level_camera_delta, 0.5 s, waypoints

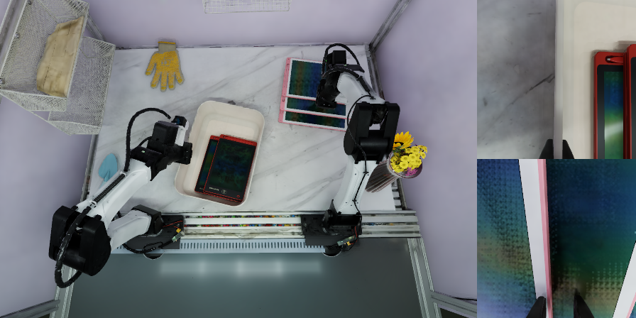R 313 883 512, 3 98 19, -16 19 -97, 20. L -193 843 302, 24 87 43, 96 -15 -23, 4. Camera 911, -1 95 30, 100 1 0

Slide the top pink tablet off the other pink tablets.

R510508515501501499501 L501507499499502499496
